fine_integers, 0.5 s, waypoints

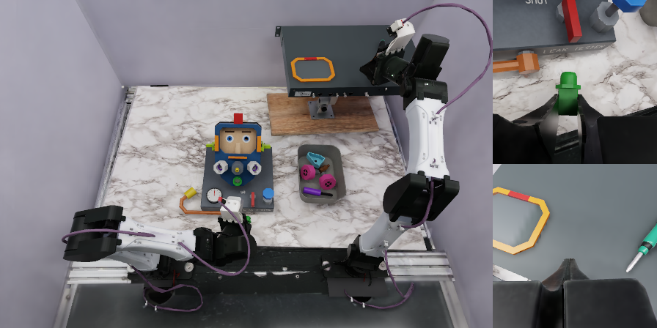R 495 -317 369, 87 40 -29, 41 -91 -3, 0. L 117 39 68, 77 -36 -52, -21 -92 32, 19. Camera -164 42 956, 49 -1 -87, -1 -100 1
49544,-31655,36861,-22795,-4649,-16806,0,11676,3921,6801,24381,-601,12588,1947

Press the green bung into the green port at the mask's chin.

51767,-29074,37061,-21619,-6518,-16052,0,13684,4903,11301,23375,4013,9331,552
